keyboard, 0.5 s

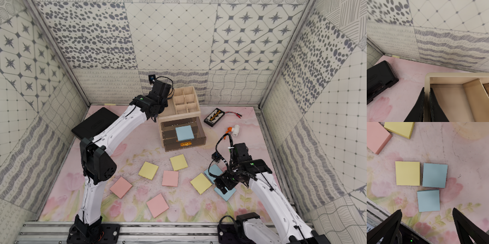R 188 764 307, -18 95 25, 78 -2 63, 93. L -133 600 645, -19 52 83, 98 1 22, 9. Camera 872, 1 77 64, 100 -1 0

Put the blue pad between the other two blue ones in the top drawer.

R> d20 f31 s15 k3 L> x6
